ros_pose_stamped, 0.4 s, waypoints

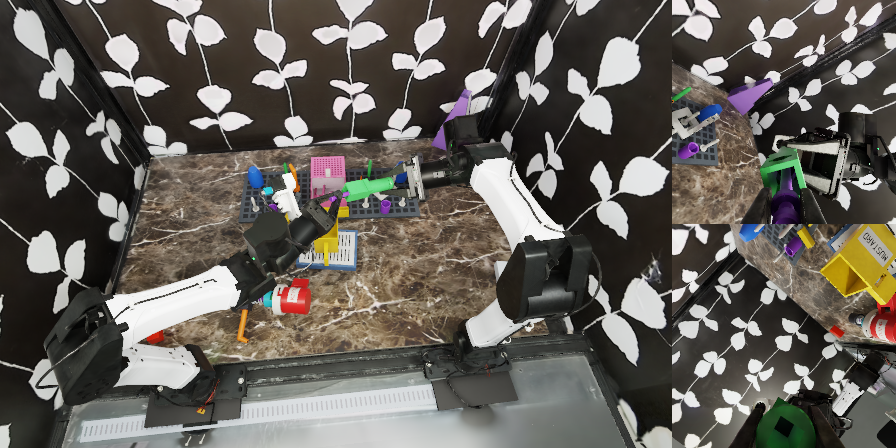R 330 -139 276, 19 89 -41, -77 -12 -63, 28. L 281 -26 305, 74 -68 0, -34 -37 87, 17. Camera -160 3 880, 55 -4 -84, -9 -100 -1
right_pose: {position: {x: 0.3295, y: -0.1394, z: 0.2764}, orientation: {x: -0.732, y: 0.409, z: 0.162, w: 0.520}}
right_gripper: {position: 0.0275}
left_pose: {position: {x: 0.2809, y: -0.0264, z: 0.3053}, orientation: {x: 0.700, y: 0.108, z: 0.442, w: 0.550}}
left_gripper: {position: 0.0168}

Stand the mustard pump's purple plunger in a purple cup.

right_pose: {position: {x: 0.3293, y: -0.1388, z: 0.2766}, orientation: {x: -0.732, y: 0.409, z: 0.163, w: 0.520}}
right_gripper: {position: 0.0000}
left_pose: {position: {x: 0.2762, y: -0.0096, z: 0.3110}, orientation: {x: 0.709, y: 0.098, z: 0.432, w: 0.549}}
left_gripper: {position: 0.0000}
